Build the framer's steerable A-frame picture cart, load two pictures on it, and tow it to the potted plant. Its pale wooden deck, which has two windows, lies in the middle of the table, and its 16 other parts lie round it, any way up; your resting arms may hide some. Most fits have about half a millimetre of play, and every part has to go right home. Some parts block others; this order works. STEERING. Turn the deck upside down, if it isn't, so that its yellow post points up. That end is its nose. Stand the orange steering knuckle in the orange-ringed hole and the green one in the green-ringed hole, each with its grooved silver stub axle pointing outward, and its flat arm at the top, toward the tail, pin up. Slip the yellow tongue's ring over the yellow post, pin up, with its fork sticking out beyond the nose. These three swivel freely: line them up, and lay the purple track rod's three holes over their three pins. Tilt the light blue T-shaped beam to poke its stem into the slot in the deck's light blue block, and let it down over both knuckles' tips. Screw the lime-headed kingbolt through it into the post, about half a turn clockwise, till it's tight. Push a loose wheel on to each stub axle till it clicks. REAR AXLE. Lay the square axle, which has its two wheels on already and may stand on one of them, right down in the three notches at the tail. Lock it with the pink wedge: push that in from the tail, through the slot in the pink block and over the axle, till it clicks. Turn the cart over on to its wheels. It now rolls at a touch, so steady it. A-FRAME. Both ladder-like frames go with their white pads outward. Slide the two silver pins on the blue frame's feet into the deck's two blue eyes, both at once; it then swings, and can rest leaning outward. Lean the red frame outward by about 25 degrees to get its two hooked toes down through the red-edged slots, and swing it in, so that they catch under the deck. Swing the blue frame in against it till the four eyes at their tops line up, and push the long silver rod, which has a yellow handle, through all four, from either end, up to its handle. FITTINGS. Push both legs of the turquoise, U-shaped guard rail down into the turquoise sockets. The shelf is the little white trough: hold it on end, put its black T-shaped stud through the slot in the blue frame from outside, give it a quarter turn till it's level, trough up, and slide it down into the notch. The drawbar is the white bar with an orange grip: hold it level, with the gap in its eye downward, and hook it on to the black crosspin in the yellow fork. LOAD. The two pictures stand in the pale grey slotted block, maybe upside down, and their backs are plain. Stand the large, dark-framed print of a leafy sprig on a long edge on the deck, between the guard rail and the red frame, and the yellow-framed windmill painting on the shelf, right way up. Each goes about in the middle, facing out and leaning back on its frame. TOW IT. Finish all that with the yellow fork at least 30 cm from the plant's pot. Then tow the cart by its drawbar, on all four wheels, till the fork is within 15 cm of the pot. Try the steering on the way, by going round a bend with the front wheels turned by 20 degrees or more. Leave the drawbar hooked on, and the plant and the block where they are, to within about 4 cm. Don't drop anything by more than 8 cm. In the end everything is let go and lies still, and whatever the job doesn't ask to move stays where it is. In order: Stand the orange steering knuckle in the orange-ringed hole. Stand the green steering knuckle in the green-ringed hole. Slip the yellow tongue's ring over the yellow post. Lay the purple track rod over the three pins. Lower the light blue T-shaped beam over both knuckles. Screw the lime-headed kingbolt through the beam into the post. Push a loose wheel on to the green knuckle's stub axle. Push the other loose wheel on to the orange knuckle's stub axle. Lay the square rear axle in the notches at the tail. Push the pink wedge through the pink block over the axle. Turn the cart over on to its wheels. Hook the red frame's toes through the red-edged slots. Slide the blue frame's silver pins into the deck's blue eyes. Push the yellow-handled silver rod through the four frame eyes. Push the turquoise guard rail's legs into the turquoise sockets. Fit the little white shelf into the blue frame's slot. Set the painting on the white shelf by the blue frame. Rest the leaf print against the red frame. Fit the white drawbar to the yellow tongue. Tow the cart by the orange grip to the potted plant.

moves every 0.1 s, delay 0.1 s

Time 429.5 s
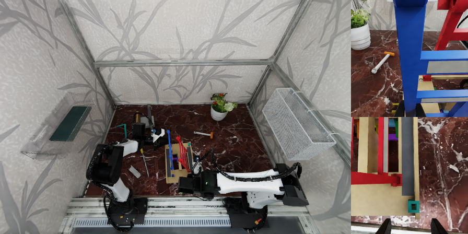C550 R520693310495587549600502506043 L488688359598521508508500400010

R503502499
R502502499
R502501499
hold
hold
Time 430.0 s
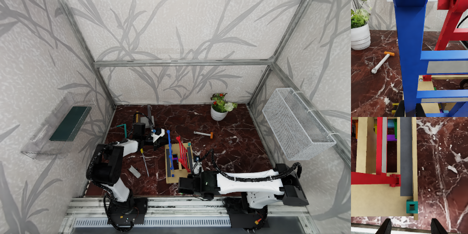C550 R521693310496587549600501506043 L488688359598521508508499400010

hold
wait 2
R500506502
R500512505
R499511505
R495510506
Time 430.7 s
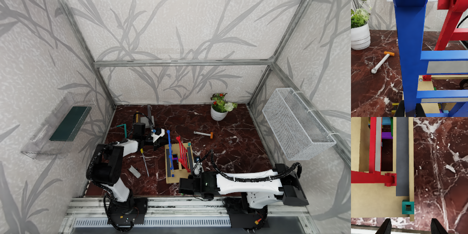C550 R522696310498587549600499506043 L488688359598521508508499400010

R493508507
R494509508
R495507506
R494506506
R493506506
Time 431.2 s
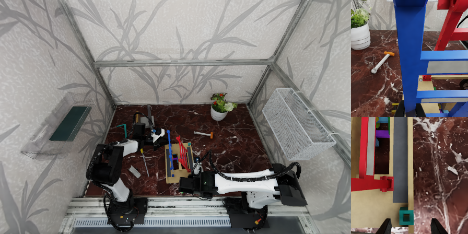C550 R522698311498587549600499507043 L488688359598521508508499400010

R494507506
R495507506499500502491
R495506505499500502491
R495504504499500502491
R495503502
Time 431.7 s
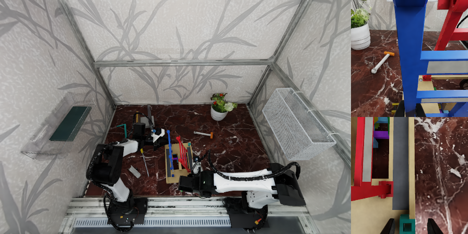C550 R522701313498587549600499506034 L488688359598521508508499400010

R495502502
R496501502
R496501502
R496501502
R497501501
